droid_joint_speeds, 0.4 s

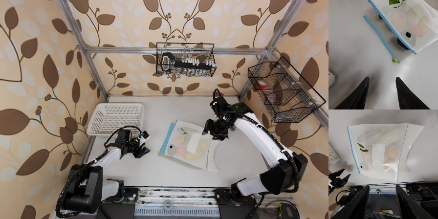R joints 23 85 86 -80 -10 44, 250 -166 217, 8 23 -97, -34 -91 -25, 55. L joints -6 71 26 -16 34 36, 245 181 70, 34 -61 -71, -81 -57 11, 55. Camera -123 62 889, 63 1 -78, 1 -100 0

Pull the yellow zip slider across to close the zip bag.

done
